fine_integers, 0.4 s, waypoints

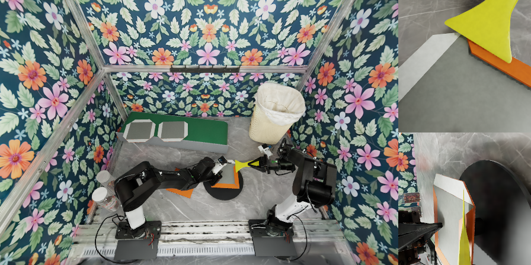R 274 -244 120, 24 85 -46, 0 -48 -88, 7. L 248 -87 91, 41 -70 -59, -86 -51 0, 0. Camera -146 42 898, 64 -2 -77, -2 -100 1
27351,-24445,11972,-20549,1514,-2453,708,24809,-8667,9053,21350,-12126,10870,0

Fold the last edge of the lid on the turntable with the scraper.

27368,-24458,11925,-20578,1441,-2553,0,24465,-8570,11637,20559,-11631,11848,0
